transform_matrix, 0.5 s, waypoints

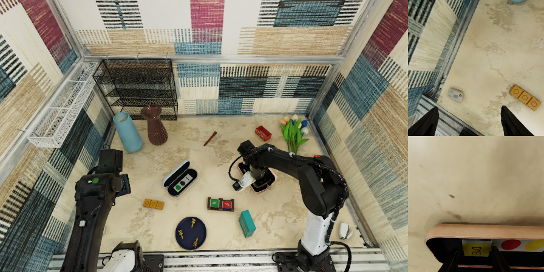R 318 -186 23, 8 -20 -98, 90 43 -1, 38. L 206 383 207, 35 42 -84, 40 -87 -28, 71. Camera -108 54 875, 63 0 -77, -1 -100 -1
right matrix: -0.418 0.905 0.079 0.318 0.883 0.426 -0.198 -0.186 -0.213 -0.013 -0.977 0.023; gripper: 0.038
left matrix: 0.848 0.401 0.346 0.206 0.240 -0.873 0.425 0.383 0.472 -0.277 -0.837 0.207; gripper: 0.071

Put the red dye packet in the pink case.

right matrix: -0.358 0.932 0.050 0.303 0.911 0.361 -0.201 -0.177 -0.205 -0.026 -0.978 0.065; gripper: 0.044
left matrix: 0.848 0.402 0.346 0.206 0.240 -0.873 0.424 0.383 0.472 -0.277 -0.837 0.207; gripper: 0.072
